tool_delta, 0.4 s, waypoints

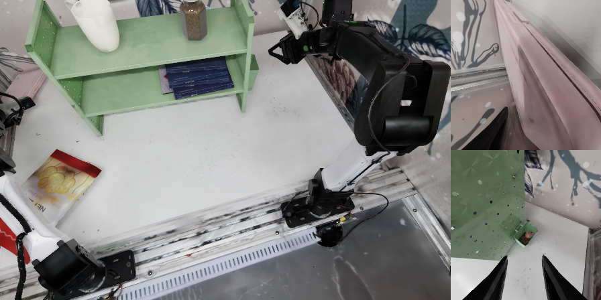R 157 490 625, -62 55 56, 68 1 74, 50. L -778 689 565, -42 45 79, 20 90 -40, 61. Camera 714, 0 87 49, 100 0 0

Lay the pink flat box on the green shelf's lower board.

R500500500500500500499 L504481487516503499492
